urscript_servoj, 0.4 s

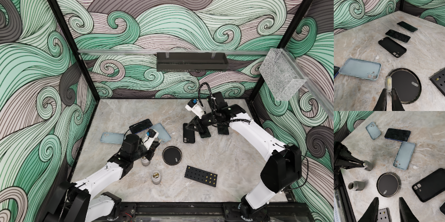R joints 24 96 85 -47 -35 -14, 339 -50 234, 18 70 -69, 78 -53 -33, 30. L joints -24 67 24 14 21 8, 285 110 147, 61 -66 -44, -72 -69 4, 9. Camera -135 62 908, 64 0 -77, 0 -100 0
servoj([0.4130, 1.6799, 1.4854, -0.8132, -0.6075, -0.2431]) # right
rq_move(174) # right
servoj([-0.4103, 1.1694, 0.4230, 0.2446, 0.3682, 0.1376]) # left
rq_move(230) # left

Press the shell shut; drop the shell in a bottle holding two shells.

servoj([0.3826, 1.6687, 1.4962, -0.8107, -0.6062, -0.2449]) # right
rq_move(172) # right
servoj([-0.2200, 1.1858, 0.6758, -0.5465, 0.4793, 0.5994]) # left
rq_move(236) # left
